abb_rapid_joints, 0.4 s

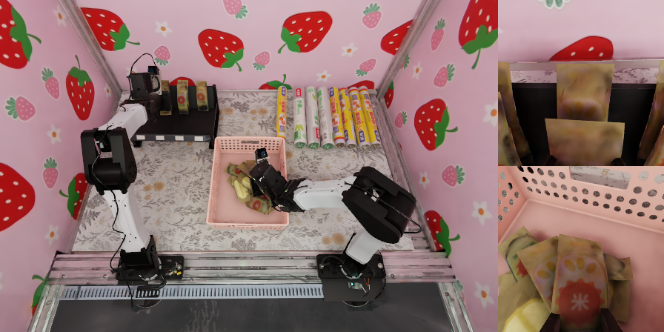R joints 54 95 41 9 23 27, 291 -30 58, 71 28 -65, 31 -95 -8, 32. L joints 3 120 93 -10 3 4, 585 325 139, 79 -2 -61, -3 -100 -2, 32. Camera -167 -3 889, 51 1 -86, -1 -100 -1
T_ROB_R: MoveAbsJ [53.7,94.8,40.8,9.2,23.1,26.7], vmax, fine, tool0;
T_ROB_R: g_MoveTo 31.6;
T_ROB_L: MoveAbsJ [2.6,119.7,92.7,-10.1,3.0,3.8], vmax, fine, tool0;
T_ROB_L: g_MoveTo 31.9;

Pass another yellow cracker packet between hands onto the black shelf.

T_ROB_R: g_MoveTo 30.1;
T_ROB_L: MoveAbsJ [2.5,119.7,92.7,-10.1,2.5,3.4], vmax, fine, tool0;
T_ROB_L: g_MoveTo 52.3;
